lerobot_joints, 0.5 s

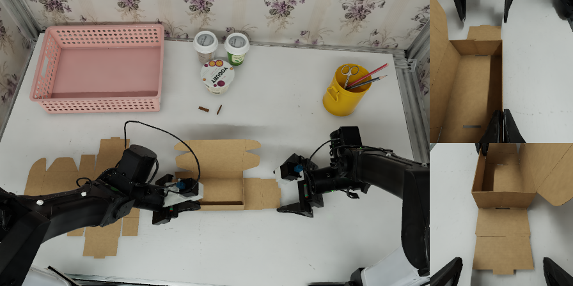R joints 0 100 42 -31 -51 -87, 246 -163 33, 0 78 -62, 100 -1 0, 87. L joints -31 93 31 7 45 44, 207 43 43, -1 -82 -58, -100 0 1, 2. Camera -24 -2 842, 44 0 -90, -1 -100 0
{"right_j1.pos": 0.3, "right_j2.pos": 99.7, "right_j3.pos": 42.0, "right_j4.pos": -30.7, "right_j5.pos": -51.2, "right_j6.pos": -86.6, "right_grip.pos": 99, "left_j1.pos": -31.2, "left_j2.pos": 92.6, "left_j3.pos": 31.0, "left_j4.pos": 6.7, "left_j5.pos": 44.9, "left_j6.pos": 44.0, "left_grip.pos": 2}

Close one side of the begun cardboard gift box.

{"right_j1.pos": 0.7, "right_j2.pos": 102.2, "right_j3.pos": 41.2, "right_j4.pos": -28.2, "right_j5.pos": -51.2, "right_j6.pos": -86.7, "right_grip.pos": 100, "left_j1.pos": -31.2, "left_j2.pos": 92.6, "left_j3.pos": 31.0, "left_j4.pos": 6.7, "left_j5.pos": 44.9, "left_j6.pos": 44.0, "left_grip.pos": 0}
